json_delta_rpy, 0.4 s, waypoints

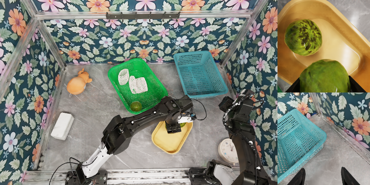R 322 -425 195, 78 -33 -53, -52 -82 -25, 57. L 236 -134 103, 2 -21 -98, -100 -10 0, 69. Camera -87 50 965, 53 -1 -85, -2 -100 0

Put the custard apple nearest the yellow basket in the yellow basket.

{"right": {"position": {"x": 0.0, "y": 0.0, "z": 0.2}, "grip": 0.62}, "left": {"position": {"x": 5.6, "y": 3.6, "z": -65.1}, "rotation": {"roll": 7.3, "pitch": -6.9, "yaw": -4.6}, "grip": 0.58}}
